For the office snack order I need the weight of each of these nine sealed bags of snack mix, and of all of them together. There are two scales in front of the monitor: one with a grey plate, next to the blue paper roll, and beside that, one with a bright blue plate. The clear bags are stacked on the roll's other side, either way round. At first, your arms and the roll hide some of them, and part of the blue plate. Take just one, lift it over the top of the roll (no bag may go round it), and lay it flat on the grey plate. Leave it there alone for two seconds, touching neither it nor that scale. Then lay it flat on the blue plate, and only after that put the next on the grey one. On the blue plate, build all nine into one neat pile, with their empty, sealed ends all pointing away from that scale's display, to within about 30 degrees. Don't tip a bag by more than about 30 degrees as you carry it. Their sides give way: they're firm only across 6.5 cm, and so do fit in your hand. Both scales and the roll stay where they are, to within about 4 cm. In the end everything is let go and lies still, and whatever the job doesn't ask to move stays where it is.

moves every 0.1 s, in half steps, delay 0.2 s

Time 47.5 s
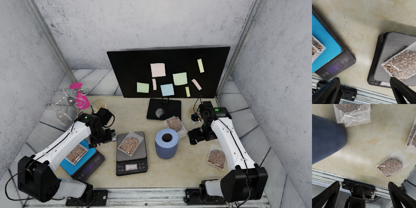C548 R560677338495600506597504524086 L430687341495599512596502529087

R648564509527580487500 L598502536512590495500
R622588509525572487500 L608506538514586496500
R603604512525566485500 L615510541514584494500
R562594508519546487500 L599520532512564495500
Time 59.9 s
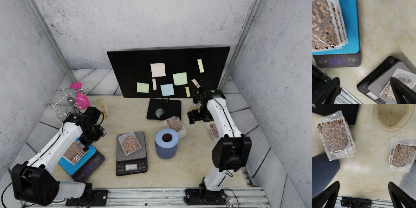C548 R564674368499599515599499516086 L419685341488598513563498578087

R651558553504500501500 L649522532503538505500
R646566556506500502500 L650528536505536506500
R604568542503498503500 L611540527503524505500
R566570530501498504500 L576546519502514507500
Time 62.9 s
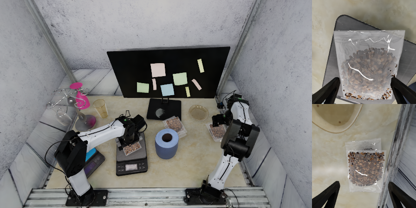C548 R603699377497599515600501510086 L459704348487598514586504551087

R505560504 L505506504
R502576499 L502506501
R502576501 L500506500
R505550506 L500504500
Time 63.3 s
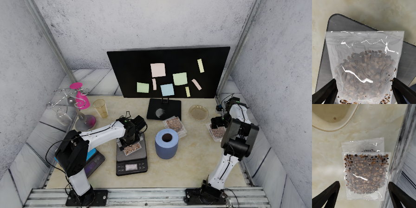C548 R603704378498599515600501510086 L460706349488598516586502551087

R506526508
R507512506
R504510501
R502510499
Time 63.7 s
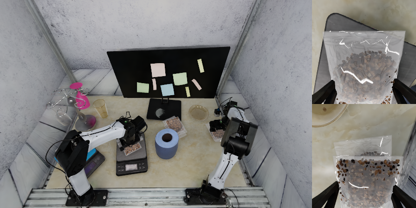C548 R603712378497599515600501510086 L460707349489598517586501551087

R501510496
R499510496498500499460 L498500499500500500460
R499508496498500499460 L498500499500500500460
R501504498500500500460 L498500499500500500460
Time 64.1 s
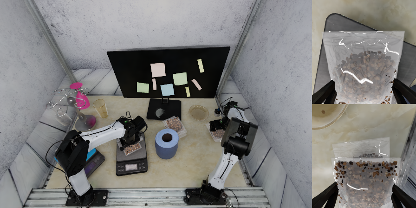C548 R604712378498599516600501510086 L460707349489598517586501551087

R499504498498500499460 L501500498501500498460
R499504498498500499460 L501500498500500500460
R499504496498500499460 L500500500500500500460
R495482488496498501490 L493478494498500501490
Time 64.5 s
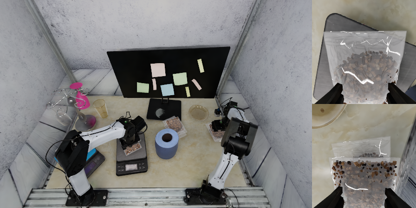C548 R604713378498599516600501509059 L460707349489598517586501550060

R492460479491496503490 L487458488495500503490
R477414472489484503490 L450430479493494502490
R462370468489472501490 L421406477496486499490
R436344468497456497490 L383398471501476496490
R407334462501444496490 L361408463499470498490
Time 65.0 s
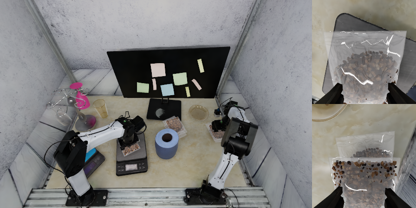C548 R603710375495599511599503512059 L457703347487598514586504551060

R378346449501432496490 L348432450496466501490
R367362442499426498490 L345450445491466502490
R363386434499422498490 L345462447493466502490
R362400432498420499490 L345466454496468501490
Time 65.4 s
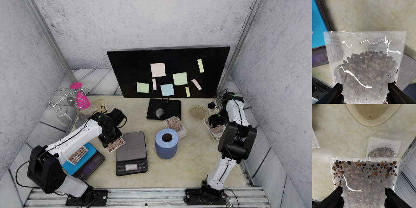C548 R592692373494599510594502535059 L438689345487598516577499564060

R358410430502420501490 L344478462498474499490
R355414432506418502490 L346486471500478500490
R353422433509420505490 L350502478500488500490
R351426434512422508490 L355510488500496500490
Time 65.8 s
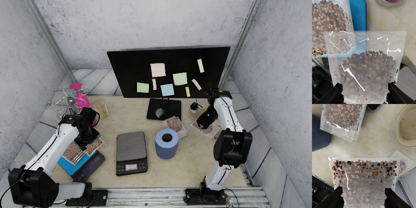C548 R566679365491600503568503573059 L406684338482598511556501583060

R351434434512428510490 L389516496503502497490
R351438434514434510490 L417518504503504497490
R355446434511442512490 L461514513504508495490
R359452435509450511490 L487508517506510495490
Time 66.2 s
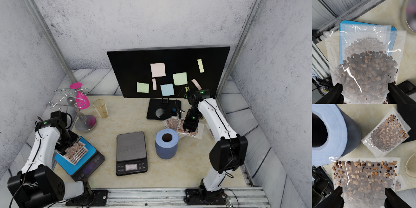C548 R544673357489599501536503593059 L384685333481598507546503589060

R389456446507464511490 L497500518505508497490
R413462457505476510490 L500498515505504497490
R453474476502492507490 L498498512
R481480488 L498498512
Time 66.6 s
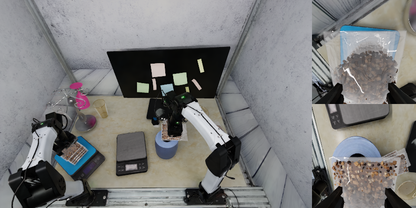C548 R518669347484599501501499600059 L380687333482598507549503587060

R495482494 L498498512
R497480497 L497496510
R497480495 L498496508
R497480495 L496494505
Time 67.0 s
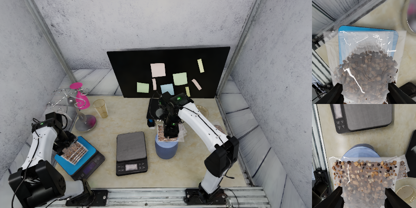C548 R515669345484599500498499600059 L380688334483598508550502587060

R497484495 L497494503
R499490496 L497494503
R499492496 L499496502
R499494498
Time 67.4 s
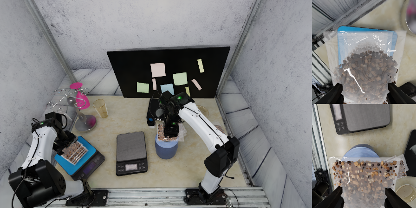C548 R515667345483599501500499600060 L380688334484598508549501587060

R499494498
hold
hold
hold
